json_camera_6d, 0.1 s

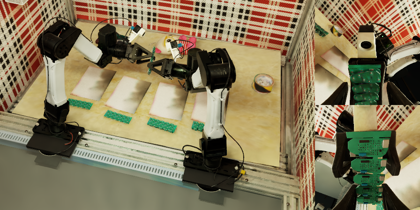R -22 -154 1353, -97 -17 19, 18 10 98, 36. L -29 -196 1355, 97 19 -17, -16 -8 -98, 58. Camera 1068, 0 -68 -73
{"right": {"position": [-0.022, -0.154, 1.353], "rotation": [0.181, -0.981, 0.064, 0.176, 0.096, 0.980], "gripper": 0.036}, "left": {"position": [-0.029, -0.196, 1.355], "rotation": [0.201, -0.978, 0.045, -0.157, -0.078, -0.985], "gripper": 0.058}}

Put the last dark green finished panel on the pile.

{"right": {"position": [-0.015, -0.152, 1.351], "rotation": [0.182, -0.982, 0.052, 0.199, 0.089, 0.976], "gripper": 0.026}, "left": {"position": [-0.038, -0.197, 1.357], "rotation": [0.201, -0.978, 0.046, -0.157, -0.079, -0.985], "gripper": 0.058}}
